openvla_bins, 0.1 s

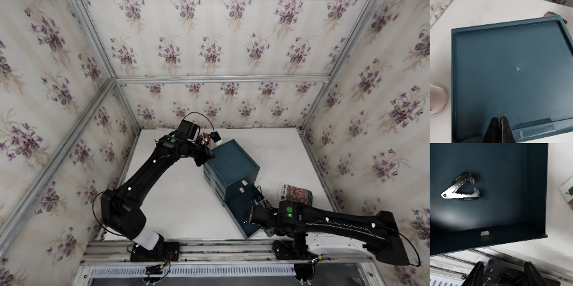R 229 326 732, 8 39 92, 86 -49 13, 38. L -12 59 778, 66 25 71, 38 70 -60, 0. Camera 889, 0 -65 -76

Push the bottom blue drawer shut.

122 132 130 127 124 128 113 128 128 128 128 128 128 0
